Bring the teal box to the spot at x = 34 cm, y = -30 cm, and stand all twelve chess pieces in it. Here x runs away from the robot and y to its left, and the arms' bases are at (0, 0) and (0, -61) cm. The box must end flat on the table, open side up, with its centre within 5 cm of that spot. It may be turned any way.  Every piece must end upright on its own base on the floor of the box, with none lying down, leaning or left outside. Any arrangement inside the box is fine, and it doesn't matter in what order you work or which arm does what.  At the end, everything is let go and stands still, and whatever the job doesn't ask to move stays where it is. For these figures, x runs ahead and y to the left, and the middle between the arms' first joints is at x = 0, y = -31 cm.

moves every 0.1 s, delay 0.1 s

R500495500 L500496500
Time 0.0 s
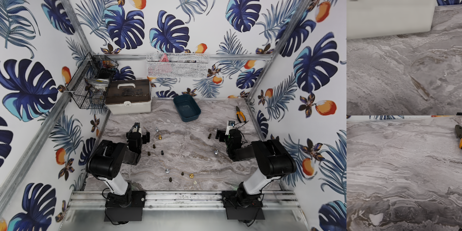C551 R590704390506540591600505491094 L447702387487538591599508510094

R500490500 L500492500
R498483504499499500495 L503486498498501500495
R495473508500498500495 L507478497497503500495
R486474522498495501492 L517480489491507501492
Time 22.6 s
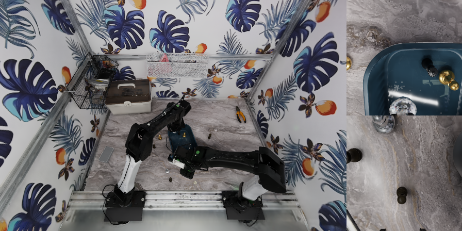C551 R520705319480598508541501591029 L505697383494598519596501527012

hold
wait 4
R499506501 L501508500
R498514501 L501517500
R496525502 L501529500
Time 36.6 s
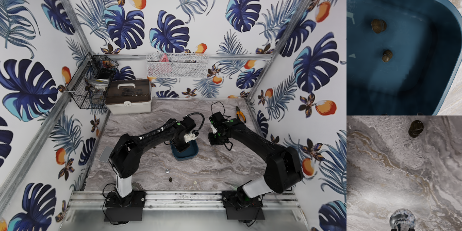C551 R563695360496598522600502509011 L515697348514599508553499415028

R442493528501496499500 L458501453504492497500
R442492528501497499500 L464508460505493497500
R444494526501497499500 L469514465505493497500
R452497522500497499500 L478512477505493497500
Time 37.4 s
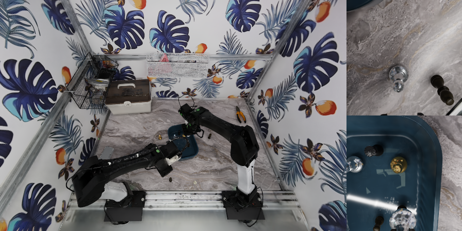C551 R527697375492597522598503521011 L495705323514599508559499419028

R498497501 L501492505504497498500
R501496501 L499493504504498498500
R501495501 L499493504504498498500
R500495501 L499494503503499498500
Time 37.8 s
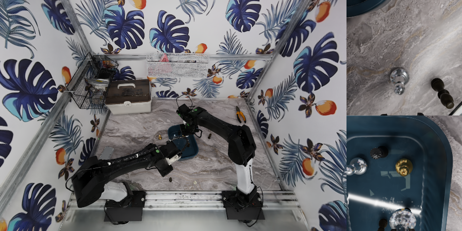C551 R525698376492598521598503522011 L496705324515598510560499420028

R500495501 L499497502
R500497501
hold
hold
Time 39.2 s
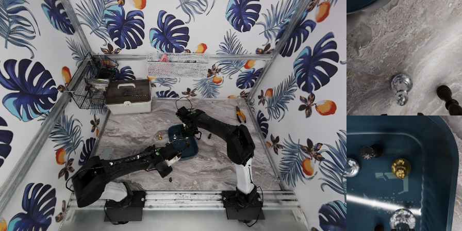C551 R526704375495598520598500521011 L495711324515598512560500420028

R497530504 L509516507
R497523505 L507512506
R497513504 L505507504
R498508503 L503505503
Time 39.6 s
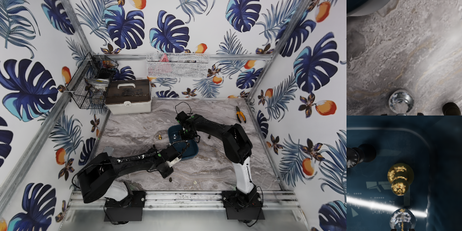C551 R526712375495598521598501521011 L497715325516598512560500420028

R500506501 L501504502
R501506500 L500504501
R502506499 L499504500499500502495
R502506498 L499504500499500502495
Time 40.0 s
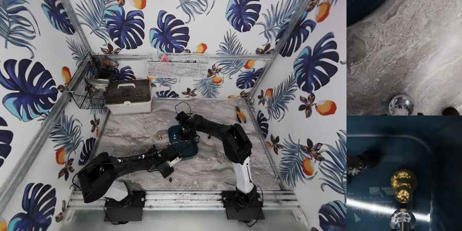C551 R525713376494597522598501521011 L498716326517598513560500420028

R502507498 L499503500499500501492
R501506500 L500501501500500501492
R500504501 L500500501500500500492
R500503501 L500500501500500500493
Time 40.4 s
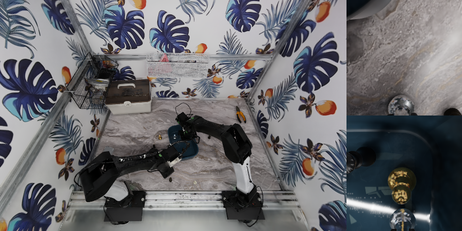C551 R525714376494597522598501521011 L497717326516598512560500420016

R501503500500500500514 L500499501500500500494
R501503500499500499513 L501499501500500500495
R501496500499500499508 L501493501500500500495
R501489500 L501487500500500500495
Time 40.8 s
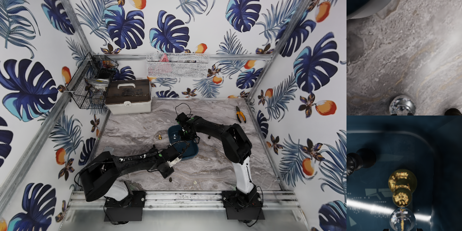C551 R525715376494597522598501521023 L497717326516598512560500420011

R501474500 L499474503500500500495
R500461501 L498462505500499499506
R503449501501500501506 L494452515501497499500
R508442499501500501506 L490449522500495500500
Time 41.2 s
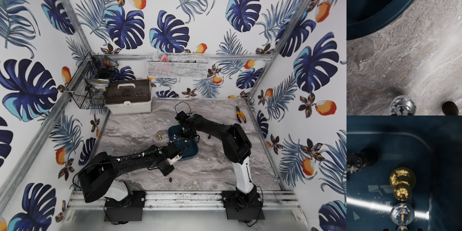C551 R525711376495598521598501521025 L497710328516598513562500421011

R524441499 L487456532499493501500
R536439499501498501500 L486464537498492502500
R553451502 L493480542497492503500
R562462504501497501500 L501491545496491503500
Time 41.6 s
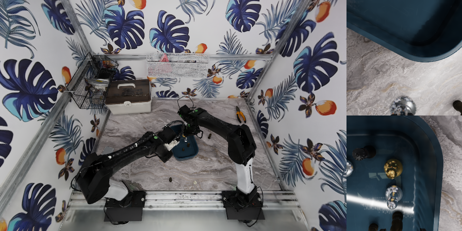C551 R530699377495598521598500521029 L495696342516597518570502429011

R566483501500495501500 L514498549496490502500
R565500498499493500500 L523497553497489500500
R558511500500492501500 L534495554499488499500
R550513505503491503500 L539495552499487499500
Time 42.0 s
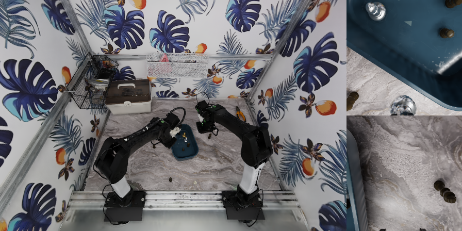C551 R551696378498598519598498519029 L498696358512598517577502436011

R534506508505492504500 L540499544499487499500
R522500510506492505500 L538503537498487500500
R507491510507493505500 L528505523497489501500
R499487507506494505500 L522505514497492501500
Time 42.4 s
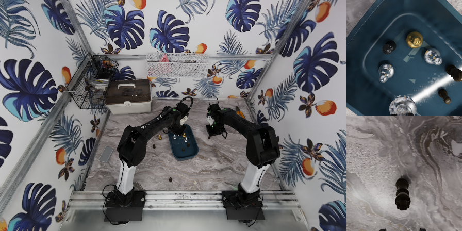C551 R567705379498599516598498522029 L513696379512597519584500446011

R496485504506496504500 L511503501497495502500
R497485503505497504500 L505501496498497502500
R498485502504498504500 L501500494498498502500
R498485501504498503500 L501499495
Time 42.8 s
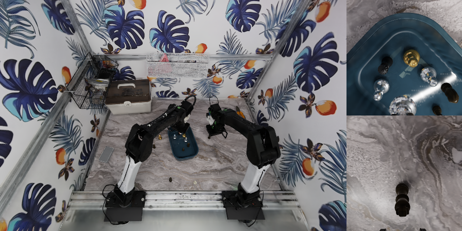C551 R567705380497598518597499525029 L516697382511598519587500450011

R499487501503498503500 L501499496
R500492500 L502499497
L502499498
R500502499 L502501498
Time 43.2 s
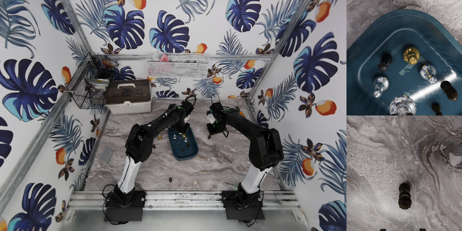C551 R566701380493597522596501527029 L516697381510598518587500451011

R500502499 L501502499
R500502499
R500502499
R500502499
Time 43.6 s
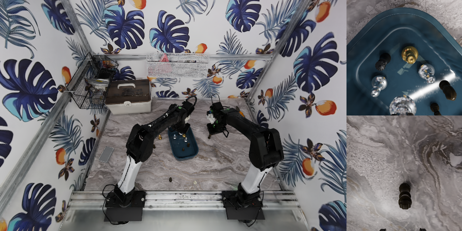C551 R566701380493597521596501527029 L517697381509598517587500451011

R500502499
R500502499
R500502499
R500502499
R500502499
R500502499
R500502499
R500502499
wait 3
R500508501 L500508500
R500515503 L500517501
R500525505 L500528501
R498531509 L499538499
R498528511 L500540500
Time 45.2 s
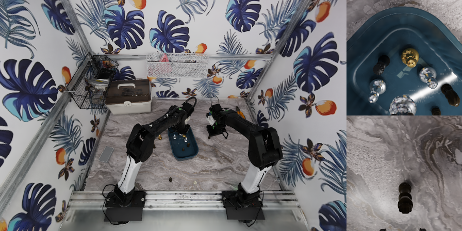C551 R567706379494598519596501527029 L517701381509598517587500451011

R497523514504501501500 L501540502
R497514514504501501500 L502532503
R497509513504500501500 L502525503
R498505510504500501500 L502515502
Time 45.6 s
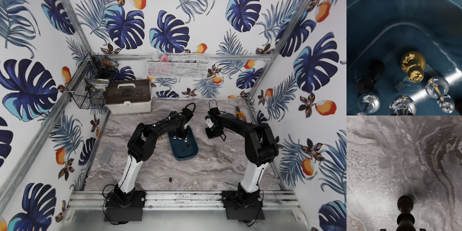C551 R566713380494598518596501527029 L516712380509598516587501451011

R499502508503500500500 L501509502
R499501506 L499507500
R499500506 L498507498
R499501506502501500495 L497507497
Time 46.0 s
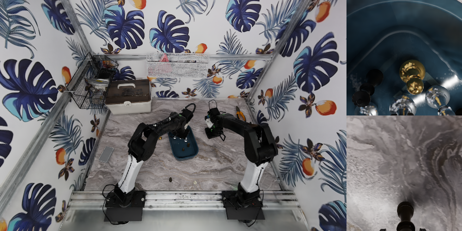C551 R566714381493598519596501527029 L517713382510598518587500451011

R499501506502501501495 L497507497
R499500505502500501492 L497508497
R499500503501500500492 L499507499
R500500502501500500492 L499505500
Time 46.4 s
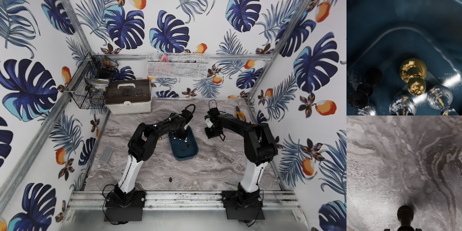C551 R566714382493598521596501527020 L517715381510598518587500451011

R500500501500500500492 L500504500
R500500501500500500493 L499503500500500500514
R500500500500500500493 L499503499500500500513
R500494500500500500495 L499497499500500500509
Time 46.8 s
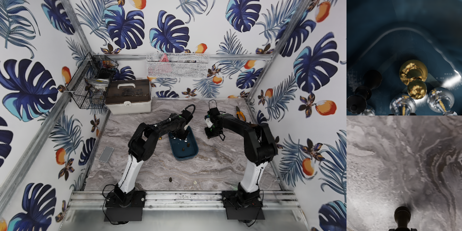C551 R565714382493597521596501527014 L517715381510598518587500451020

R500488500500500500495 L499490499
R500475499500500500506 L500475499
R498461499 L499462499
R490448492 L500449500501500499506
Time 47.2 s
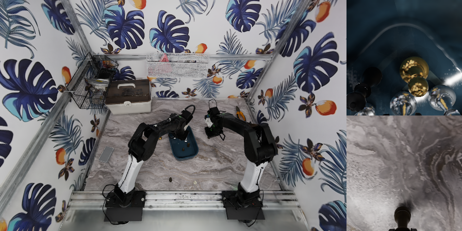C551 R565713382493598520596501527014 L517716380509598517587500451024

R483439485 L500442500501500499506
R473435473501502500500 L491444494
R465436465 L483447490500499500500
R460448458499504500500 L466461482500497500500
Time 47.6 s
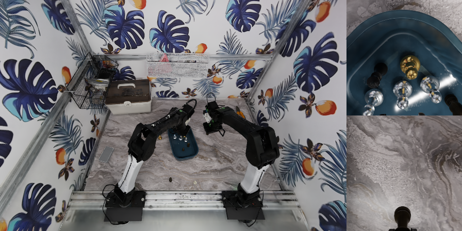C551 R559698381492597522596501528014 L517704381509598517587500451029

R459458455498505499500 L455469479500496499500
R460479455498506499500 L440479476501494499500
R461494458499507499500 L436483479502493498500
R466506463500507500500 L437492480504494497500
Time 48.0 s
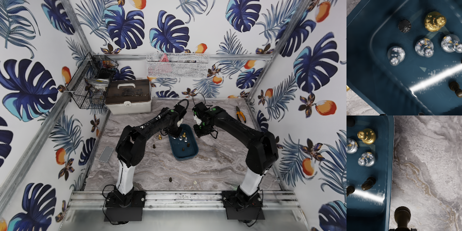C551 R542689368492598520596502529014 L502699373505599514590501456029

R471514468501508500500 L440499481505494496500
R479513478502507500500 L446507483505496496500
R483509488504506501500 L452511487505497496500
R491503497504505501500 L467509494506499496500
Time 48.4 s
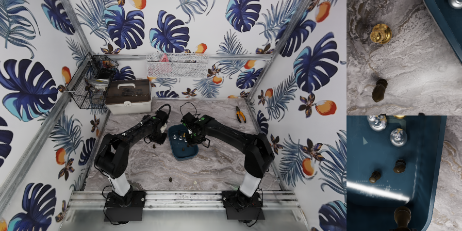C551 R532694357494598518597501526014 L479703364503599514594502465030

R497501500503504500500 L479505498506500496500
R501499501502503499500 L493497503506501495500
R502499500 L500491505506502495500
R502500500 L503488505505502496500
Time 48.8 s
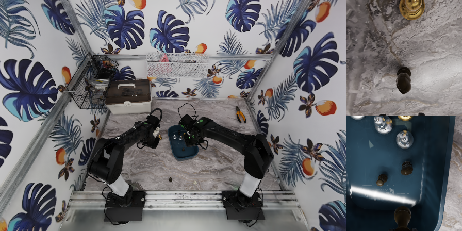C551 R530695357493598520597502523014 L471708361502599515594503467030

R502500499 L503489503504502496500
L503490502503501496500
L503490501503501496500
L502491501502501497500
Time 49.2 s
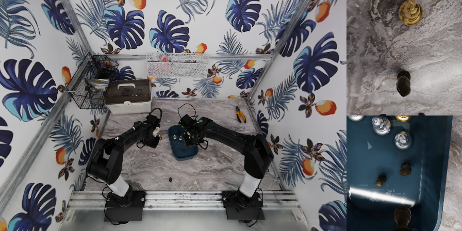C551 R530695357494598521598501522014 L472707362504598517594502466030

L501495500
hold
hold
hold
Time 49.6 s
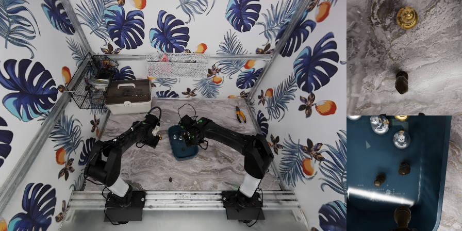C551 R530695357495598521598501522014 L472705363507598519594500466030

hold
R500507500 L499507501
R500516500 L500514503
R499526501 L501524505
R497531503 L502533507
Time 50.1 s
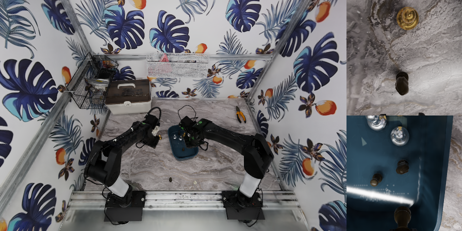C551 R531698356496598520598500522014 L472706363507598519594500466030

R494533505 L502534508
R493534506 L502530508
R493528506502500503500 L503520509
R493521506502500503500 L503515508
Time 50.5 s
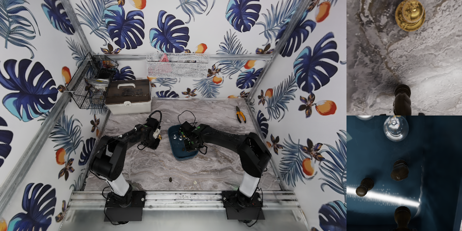C551 R532709355497598520598499522014 L472715364506598518594500466030

R493511506502500503500 L502511505
R494505506 L501510502
R495503504 L500509501
R497504503 L500508500
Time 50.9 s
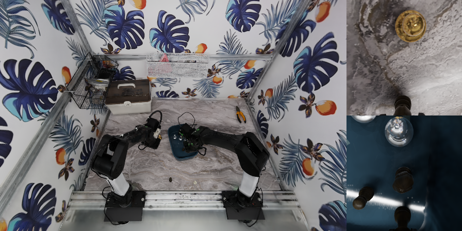C551 R531712356495598522598501522014 L473716365507598520594500466030

R498504502 L500509499499500501495
R498504502 L500509499498500501495
R499505501 L499507499499500501492
R499504501 L500504500499500501492
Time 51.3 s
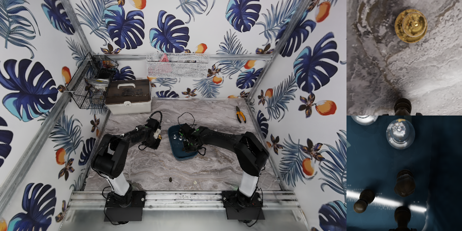C551 R531713356494597522598501522014 L473717365507598519594500466024

R499503501 L500501500500500500492
R500503500 L500500500500500500492
R500503499500500500514 L500500500500500500493
R501503499499500500513 L500499500500500500494
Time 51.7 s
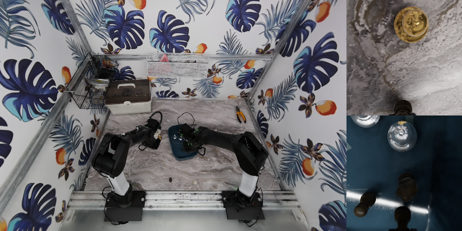C551 R530713357494597522598501522017 L473718365507598519594500466015

R501496499499500500508 L500494500500500500495
R501490499 L500488500500500500495
R501477499 L504474500500499500506
R500463500 L508461501
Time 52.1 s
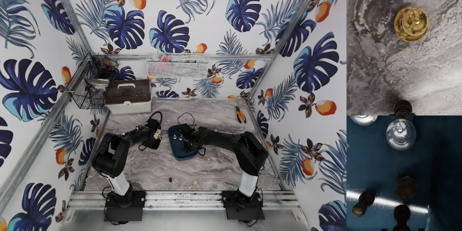C551 R531713356495598521598500522027 L473718365506598518594500466015

R504451496501497501500 L524448504
R510445490501494501500 L537442504502497499500
R524451474500486501500 L552448502501495500500
R531458464500479501500 L558457500499492501500
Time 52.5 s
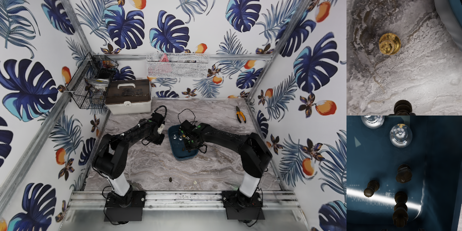C551 R532703355494597522597500524027 L482705368509598520593499464015

R536477451499471500500 L560477499497490502500
R536494441498466499500 L559493498495489503500
R526506437498461498500 L553502498496489504500
R515509435499458500500 L549503501497489503500
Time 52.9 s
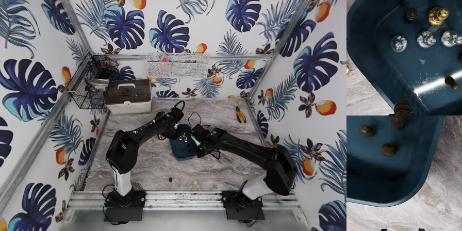C551 R542697344490597520590501543027 L503697370510597521594498465015

R499508436500457502500 L536501502499490502500
R490509439500458503500 L525500503500491502500
R480508447501463504500 L510498501500493502500
R475508454500468504500 L502497501501494502500
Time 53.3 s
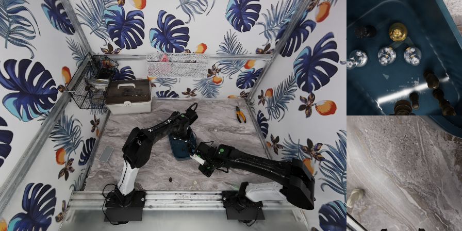C551 R545702319485598512561499580027 L519699370508598518596498470015

R477505467500476504500 L497496500501495503500
R479502477500483504500 L497496500501496502500
R487501488500490503500 L497496500501497502500
R493500493500495502500 L498496501501498502500
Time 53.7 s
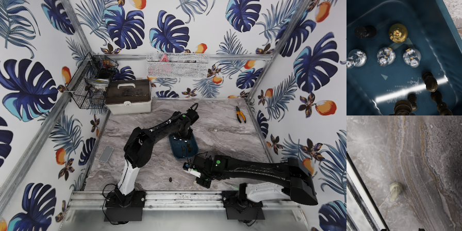C551 R539705308481598508539500592027 L519700370507598519596498474015

R496498497500497502500 L499495501
R498498497 L499496501
R499499498
R499498498 L499502499
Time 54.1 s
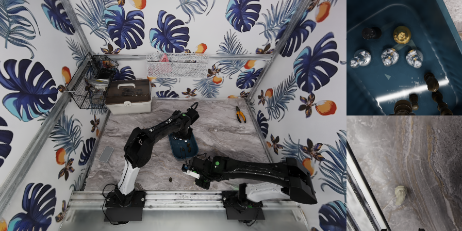C551 R538705308480598508537500593027 L519698371505598520597500475015

R499498498
R499498498
R499498498
R499498499
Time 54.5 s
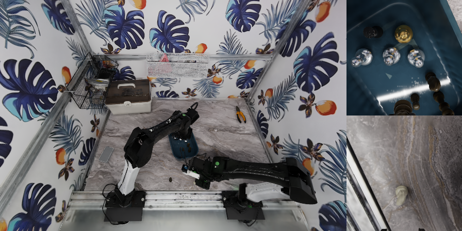C551 R538705307480598508536500593027 L518698371505598520597500476015

hold
hold
hold
hold
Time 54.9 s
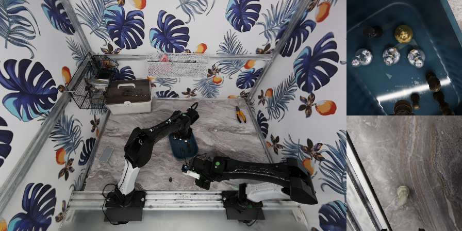C551 R538705307480598507535500594027 L518698371505598520597500476015

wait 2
R499508500 L501509500
R497515501 L501518500
R495526502 L501529500
R492532502 L501537501
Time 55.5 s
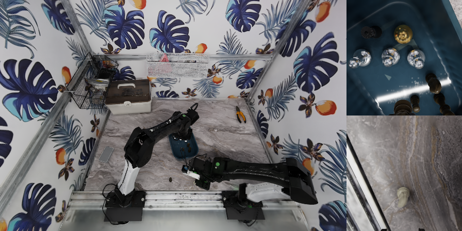C551 R538707307479598507535500594027 L518701371504598519597501475015

R491532503 L502537502
R490527503 L504534504
R489518504 L505525505502500497500
R491513503 L505519506502500497500
